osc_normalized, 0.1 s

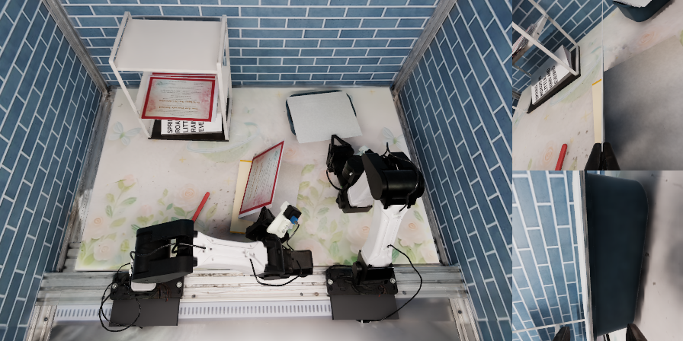R 447 -275 72, 98 12 -17, -17 -1 -99, 41. L 178 -29 133, 94 3 -34, -18 -79 -59, 2. Camera -123 17 963, 46 -3 -89, -2 -100 2

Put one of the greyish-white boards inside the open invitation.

[0.000, 0.000, 0.000, 0.000, 0.000, 0.000, 0.12, 0.000, 0.000, 0.000, 0.000, 0.000, 0.000, 1.00]
